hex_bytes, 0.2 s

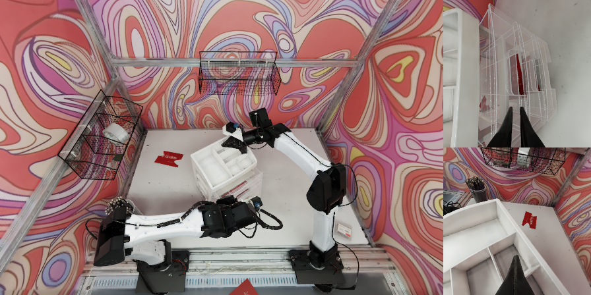R 12 610 513, -90 44 3, -3 -12 99, 0. L 44 700 302, 20 66 73, 38 63 -68, 9. Camera 879, 0 77 63, 100 0 0

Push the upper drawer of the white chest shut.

8008008007FB7FF7F7FFF79B7688738307E4818E75
